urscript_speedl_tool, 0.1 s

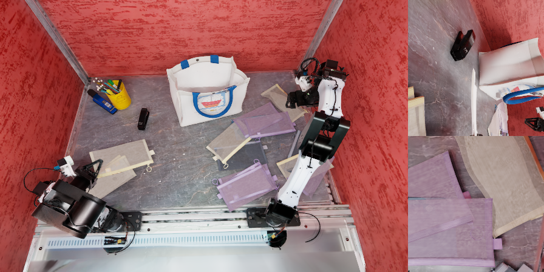R 403 794 572, -13 95 28, 98 9 15, 92. L -413 812 311, 39 24 89, 36 -93 9, 2. Camera 934, -1 88 47, 100 1 0

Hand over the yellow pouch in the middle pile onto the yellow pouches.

speedl(in_tool([0.000, 0.016, -0.004, 0.03, 0.02, 0.03]), a=5) # right
rq_move(7) # right
speedl(in_tool([0.115, -0.097, -0.158, 0.27, 0.74, -0.21]), a=5) # left
rq_move(255) # left
